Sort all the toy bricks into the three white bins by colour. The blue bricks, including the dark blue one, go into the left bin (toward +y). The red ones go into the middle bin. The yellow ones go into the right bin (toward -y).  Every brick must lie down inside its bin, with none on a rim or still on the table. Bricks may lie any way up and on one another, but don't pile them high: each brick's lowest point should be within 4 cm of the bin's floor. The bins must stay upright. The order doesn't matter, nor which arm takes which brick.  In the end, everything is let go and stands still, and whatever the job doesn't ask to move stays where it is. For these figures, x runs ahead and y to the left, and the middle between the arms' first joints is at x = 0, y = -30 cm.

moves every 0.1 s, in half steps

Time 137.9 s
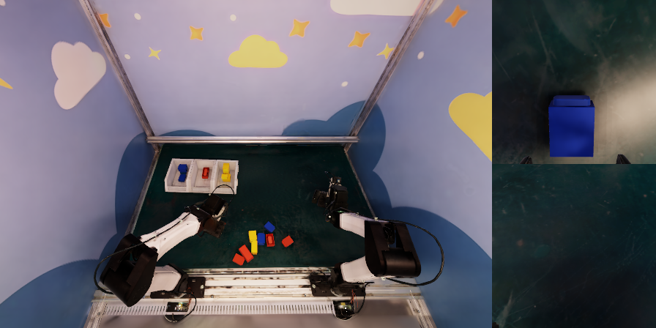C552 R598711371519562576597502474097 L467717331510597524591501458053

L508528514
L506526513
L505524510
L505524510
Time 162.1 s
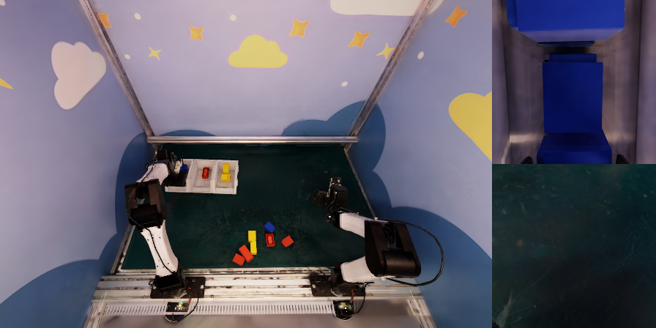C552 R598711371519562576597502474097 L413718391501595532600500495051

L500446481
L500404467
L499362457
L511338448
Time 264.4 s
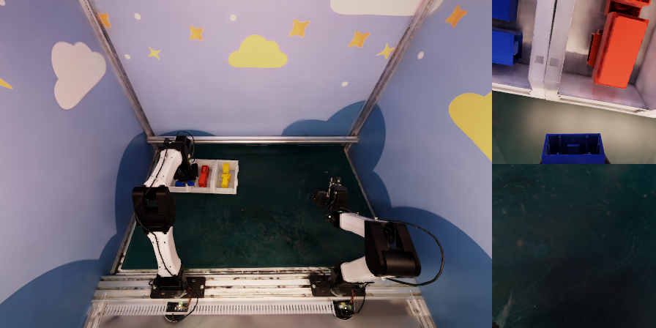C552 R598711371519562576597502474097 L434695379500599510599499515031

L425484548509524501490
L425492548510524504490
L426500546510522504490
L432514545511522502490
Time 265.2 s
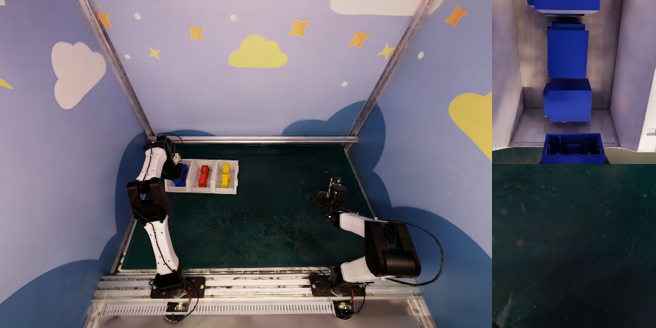C552 R598711371519562576597502474097 L414704387501599510600499499031

L489520529513508501490
L490518527513504501490
L491518525513502501490
L492520521512500500490
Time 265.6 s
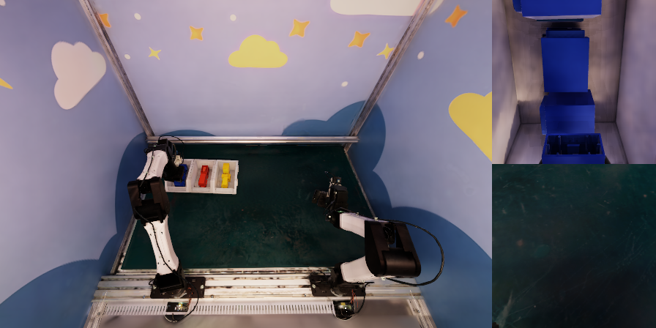C552 R598711371519562576597502474097 L414709388501599511600500496031

L492514521512500500490
L491508522512500500490
L491508522512500500490
L492510521510500499490
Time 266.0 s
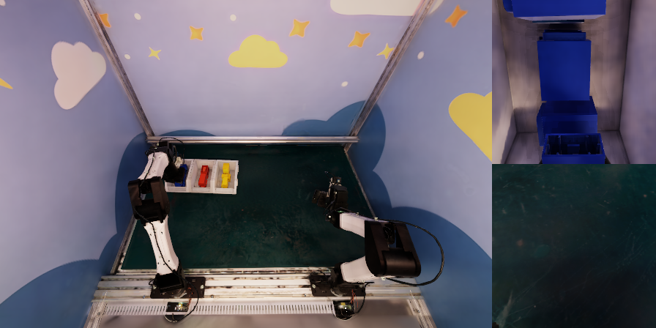C552 R598711371519562576597502474097 L414711388501599512600500495031

L491512518509500501490
L491508518509498501490
L492504516509498501490
L491498518509498501490
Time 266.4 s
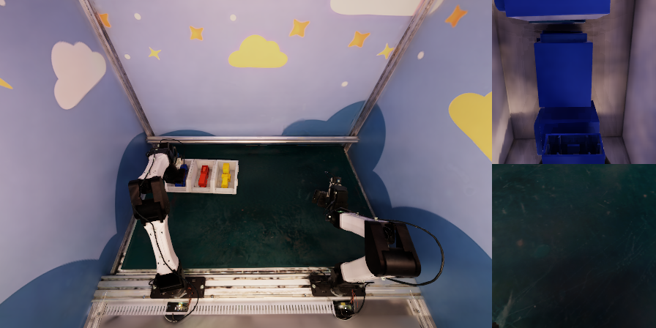C552 R598711371519562576597502474097 L414713388501599513600500495031

L492496516509498501490
L492496516507498500490
L492496516507498500490
L493496515507498500490
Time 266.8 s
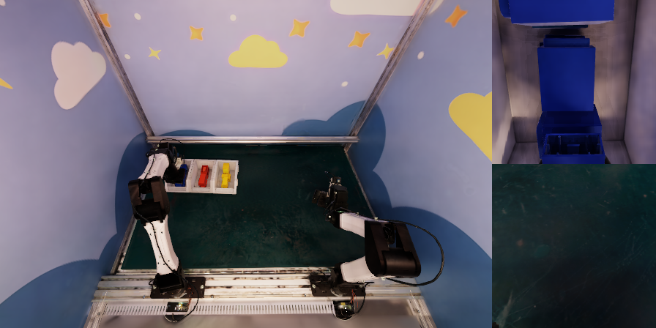C552 R598711371519562576597502474097 L414713389501599514600500496031

L495494511
L497494508
L500496504
L501496503
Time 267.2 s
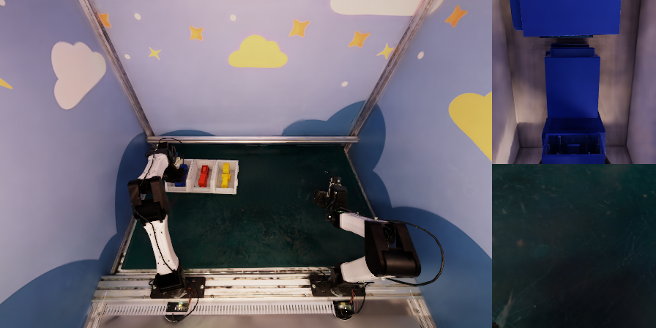C552 R598711371519562576597502474097 L413713390501599516600500496031

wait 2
L500496500500500500514
L500494500500500500509
L500470500507500500508
L499446497514500500500
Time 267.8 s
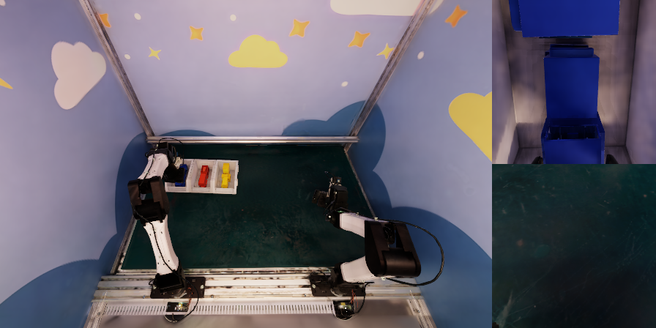C552 R598711371519562576597502474097 L413713390501599516600500496039

L500424493526500500500
L499404490538500500500
L499394487547500501500
L498396492551502501500
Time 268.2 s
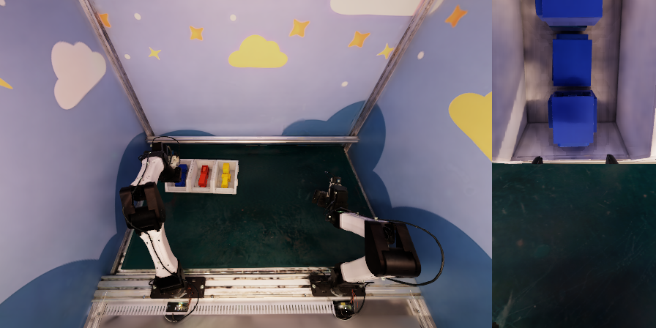C552 R598711371519562576597502474097 L413703386502596529600499497039

L499412487551502501500
L500422486549504500500
L500432481548504502500
L499432483548504502500
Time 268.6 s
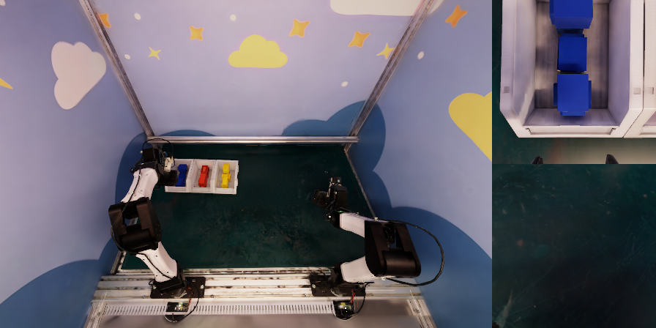C552 R598711371519562576597502474097 L413695380503589546600498498039

L499442487543504503500
L498448499537506504500
L500458504530506505500
L501464503526506504500
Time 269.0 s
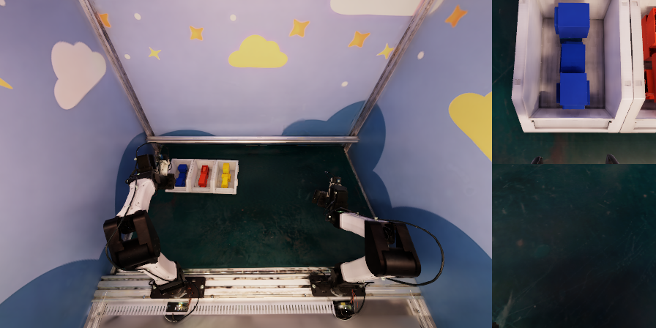C552 R598711371519562576597502474097 L412692377503582557600498498039

L501466498526504504500
L500464496526504504500
L500464500523504505500
L500466507518504504500
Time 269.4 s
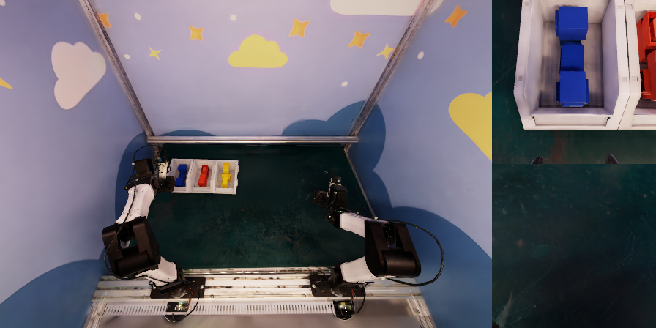C552 R598711371519562576597502474097 L412690375503579561600498498039

L501470510516504505500
L502476508513504506500
L500476507511504505500
L501478506511504505500
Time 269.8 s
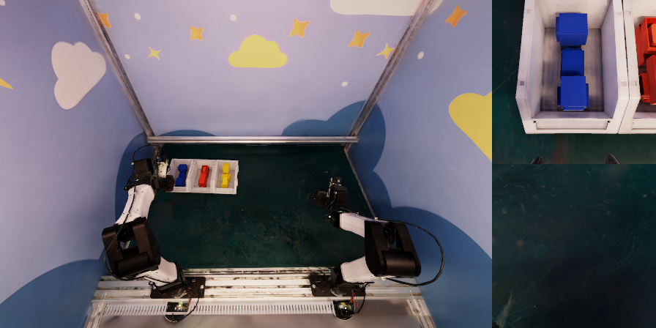C552 R598711371519562576597502474097 L412689376503578563600498497039

L501480506510504504500
L501484503508502503500
L501492503
hold
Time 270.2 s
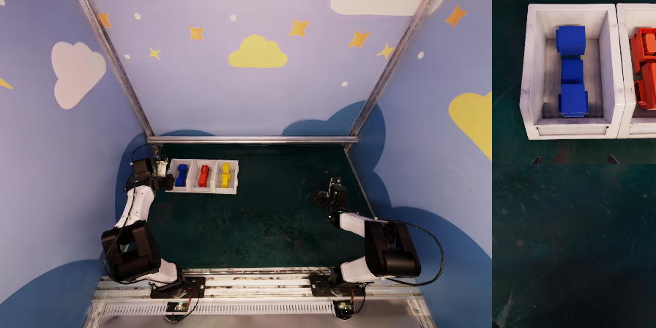C552 R598711371519562576597502474097 L412687376503575566600500496039

hold
hold
hold
hold
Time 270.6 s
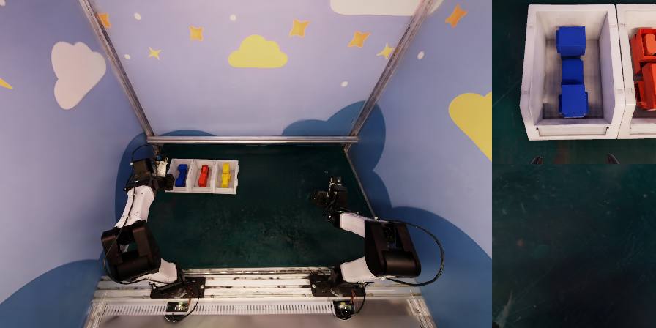C552 R598711371519562576597502474097 L412687376503575566600500496039

hold
hold
hold
hold
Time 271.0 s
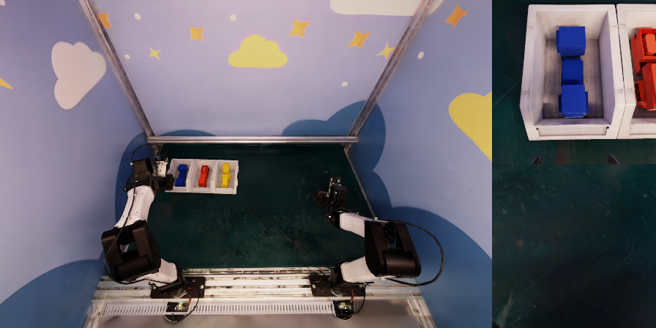C552 R598711371519562576597502474097 L412687376503575566600500496039

hold
hold
hold
hold
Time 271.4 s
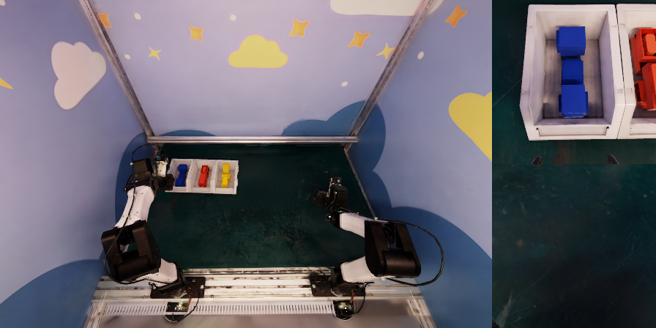C552 R598711371519562576597502474097 L412687376503575566600500496039

done
